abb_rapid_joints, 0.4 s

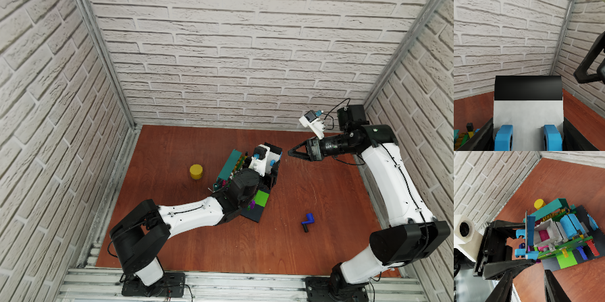R joints 7 93 104 -72 -51 -16, 337 -131 337, 19 81 -55, 66 -53 -54, 35. L joints -54 93 57 32 -21 -9, 341 -62 281, 84 -54 -7, -53 -84 14, 64. Camera -111 93 905, 61 -2 -79, 2 -100 4
T_ROB_R: MoveAbsJ [7.0,93.3,103.9,-72.0,-51.4,-15.7], vmax, fine, tool0;
T_ROB_R: g_MoveTo 35.0;
T_ROB_L: MoveAbsJ [-53.9,92.8,56.6,32.3,-21.2,-9.3], vmax, fine, tool0;
T_ROB_L: g_MoveTo 63.8;

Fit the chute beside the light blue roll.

T_ROB_R: g_MoveTo 34.8;
T_ROB_L: MoveAbsJ [-53.9,93.0,56.5,34.3,-21.1,-9.4], vmax, fine, tool0;
T_ROB_L: g_MoveTo 52.0;
